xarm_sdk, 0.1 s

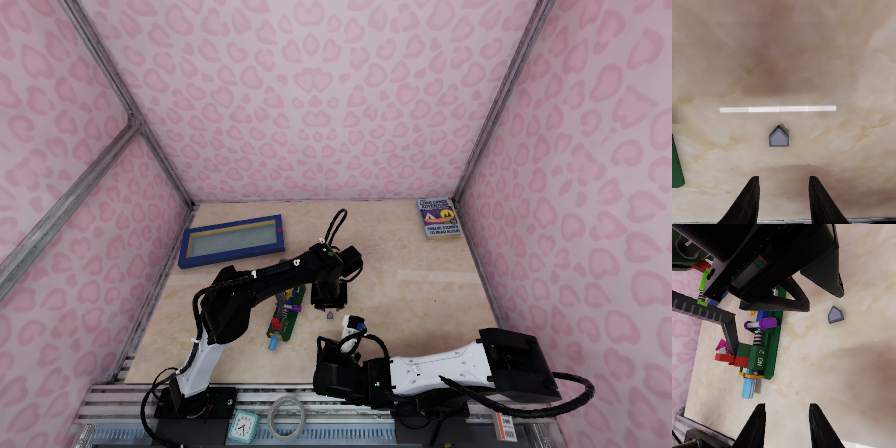R 126 -38 103, 70 45 -55, -2 -76 -65, 31. L 240 -49 62, -9 -2 -100, 0 -100 2, 36. Camera -114 -80 884, 64 1 -77, 0 -100 -2
right.set_servo_cartesian([125.6, -37.9, 103.5, -130.5, -31.6, -33.4])
right.set_gripper_position(280)
left.set_servo_cartesian([239.5, -49.0, 62.1, 178.8, 5.3, -0.2])
left.set_gripper_position(325)

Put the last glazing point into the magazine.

right.set_servo_cartesian([125.6, -37.8, 103.5, -130.5, -31.5, -33.4])
right.set_gripper_position(288)
left.set_servo_cartesian([238.1, -47.2, 54.4, 179.9, 5.0, 0.1])
left.set_gripper_position(328)
